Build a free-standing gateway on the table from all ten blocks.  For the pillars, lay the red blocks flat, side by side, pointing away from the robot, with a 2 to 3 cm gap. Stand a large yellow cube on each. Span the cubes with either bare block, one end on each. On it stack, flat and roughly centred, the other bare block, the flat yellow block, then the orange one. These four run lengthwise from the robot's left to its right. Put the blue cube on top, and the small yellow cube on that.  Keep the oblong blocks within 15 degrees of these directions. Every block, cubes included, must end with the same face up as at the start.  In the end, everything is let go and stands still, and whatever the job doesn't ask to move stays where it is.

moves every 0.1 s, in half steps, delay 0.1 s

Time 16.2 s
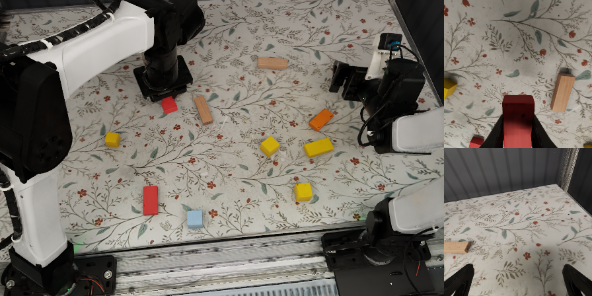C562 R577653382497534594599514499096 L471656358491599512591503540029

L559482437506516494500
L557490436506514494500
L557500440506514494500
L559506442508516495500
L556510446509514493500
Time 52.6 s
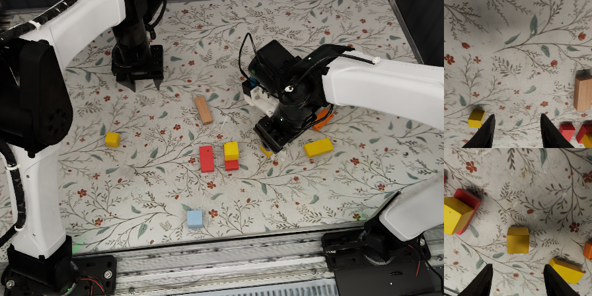C562 R529661339491599511577500563054 L458658368500600499600500510051

hold
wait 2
R498514506
R493528509500502500500
R493542511
R491550511
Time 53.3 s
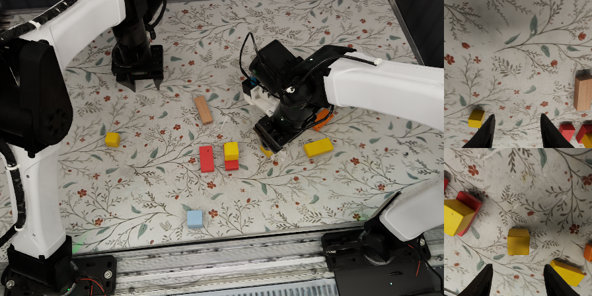C562 R529662339489599512577501563054 L458658368500600499600500510051

R491550509
R493538509
R493530509
R493528507
R496532506
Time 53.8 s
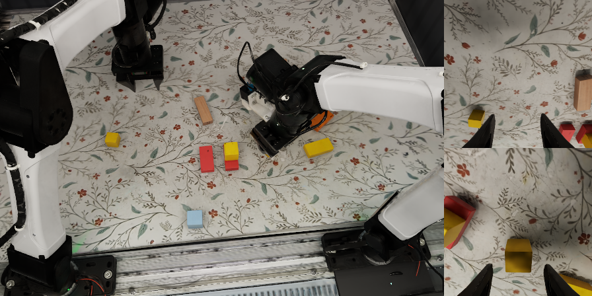C562 R528668340489599512578501563054 L458658368500600499600500510051

R498534504
R498528502
R498526504
R498528504
R498526502
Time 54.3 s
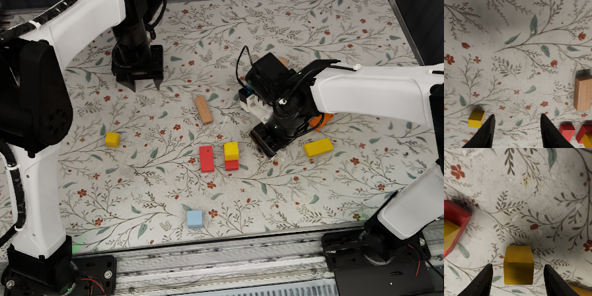C562 R527671341489599513578501563054 L458658368500600499600500510051

R500522500
R500516500
R500516500496502496494
R500516498496502496494
R502516498496502496488
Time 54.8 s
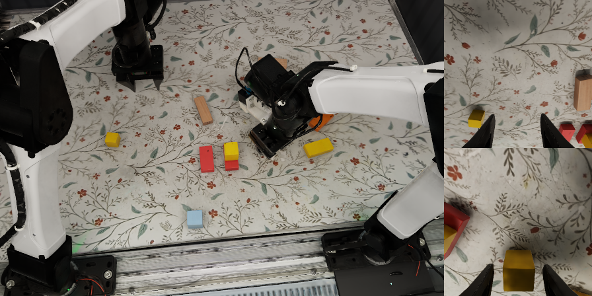C562 R527672341489599512578501563051 L458658368500600499600500510051

R500510500498500498488
R500504502500500500488
R500502502500500500488
R500502500500500500488
R500502500500500500488
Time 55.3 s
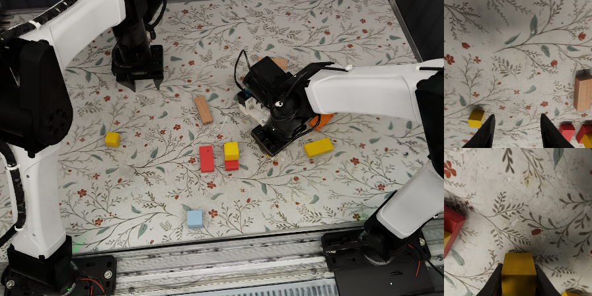C562 R527674341490599512578501563030 L458658368500600499600500510051

R500502500500500498494
R500502500500500500494
R500502500500500500494
R502502500500500500504
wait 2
R500492500
R500484500
R500462500
R502442498
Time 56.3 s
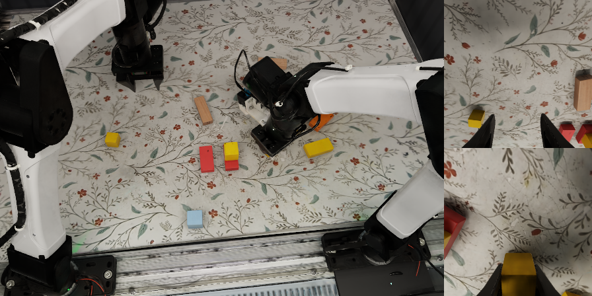C562 R527674341490599511578501563030 L458658368500600499600500510051

R492422499500492500500
R482408499502484502500
R467406491502468502500
R455414480500456500500
R444426471500446500500
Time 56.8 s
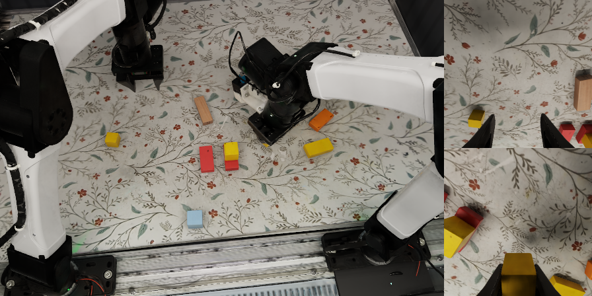C562 R524663343490599511573500568030 L458658368500600499600500510051

R440438469498444500500
R440456469496442498500
R438466471494442496500
R436472471496440498500
R434472471496440498500
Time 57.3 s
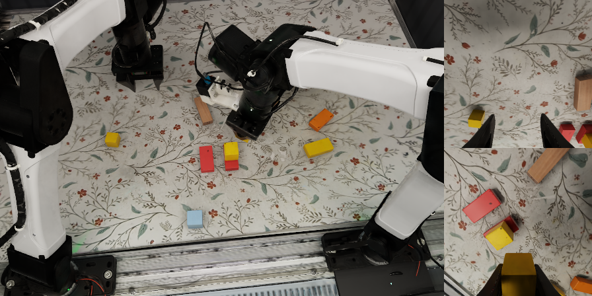C562 R510655340486599508547500588030 L458658368500600499600500510051

R432480471496440500500
R434486473496444500500
R456488476496458500500
R466494477498462500500
R470496480498464500500
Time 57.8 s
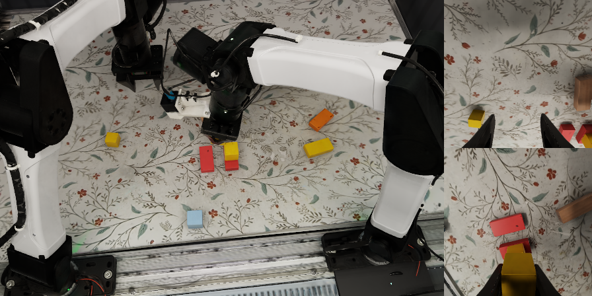C562 R498655337486599502517500599030 L458658368500600499600500510051

R467500481498464502500
R469500483498468502500
R477498486498476502500
R481496490498480504500
R483496491500484506500
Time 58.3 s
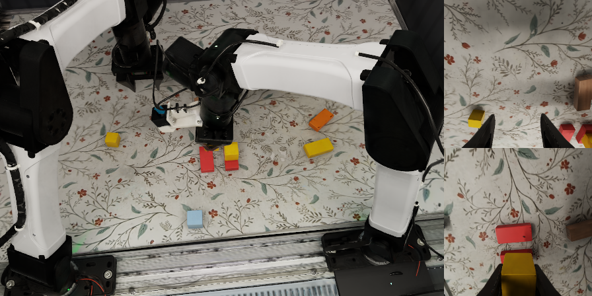C562 R494658336488599499501501600030 L458658368500600499600500510051

R483498493500484506500
R483502491500486506500
R487506489498486504500
R491502487496490502500
R495500486496492502500
